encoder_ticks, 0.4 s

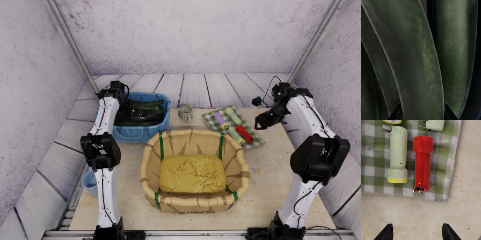R joints -8 117 116 -77 -10 -33, 437 -346 175, 23 11 -97, 42 -91 -1, 48. L joints 4 141 142 -71 4 103, 551 326 136, 37 -6 -93, -91 16 -37, 34. Camera -70 61 803, 66 -1 -75, -3 -100 -1
1957,3382,3363,1166,1937,1669,48,2089,3647,3669,1240,2098,3220,34

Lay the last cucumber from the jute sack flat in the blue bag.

1957,3382,3363,1166,1937,1669,48,2090,3658,3689,1244,2142,3221,27
